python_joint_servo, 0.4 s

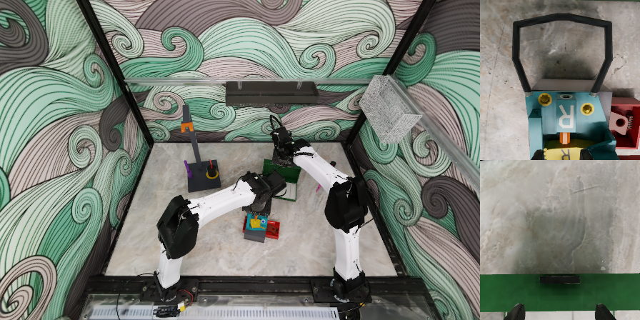R joints 25 121 109 -50 20 31, 492 -143 148, 54 -13 -83, -21 -98 2, 52. L joints -54 111 95 -65 -10 -44, 259 -10 120, 24 -3 -97, -18 -98 -1, 27. Camera -123 49 879, 64 1 -77, 0 -100 0
right.servo_j([0.429, 2.120, 1.899, -0.879, 0.342, 0.550])
right.gripper.move(0.052)
left.servo_j([-0.941, 1.944, 1.663, -1.131, -0.173, -0.761])
left.gripper.move(0.027)

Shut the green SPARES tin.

right.servo_j([0.406, 2.162, 1.875, -0.786, 0.324, 0.521])
right.gripper.move(0.053)
left.servo_j([-0.932, 1.968, 1.626, -1.053, -0.167, -0.753])
left.gripper.move(0.028)
